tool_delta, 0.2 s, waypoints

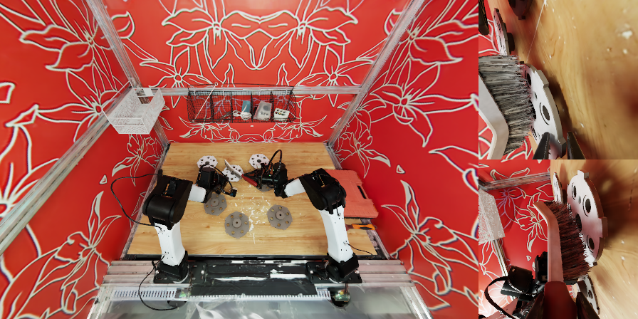R 34 716 478, -96 15 23, 11 98 -18, 30. L -79 763 491, 48 58 66, -34 81 -47, 13. Camera 791, -1 76 64, 100 1 0

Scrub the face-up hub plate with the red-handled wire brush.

R508497521499501503470 L500500500500500500496
